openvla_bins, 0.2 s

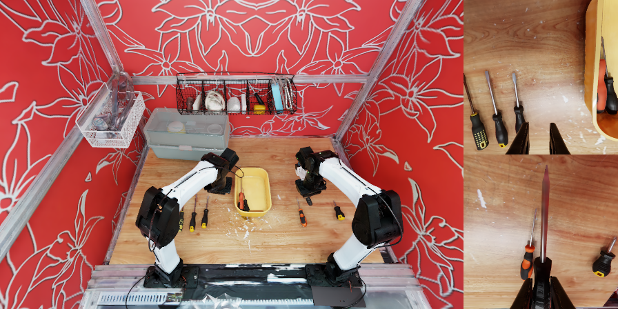R 324 175 873, 10 64 77, 98 -21 5, 16. L -57 159 876, -5 50 86, 99 14 -3, 20. Camera 892, 0 -65 -76

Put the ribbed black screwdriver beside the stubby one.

150 136 124 127 133 140 0 147 117 137 128 128 127 51
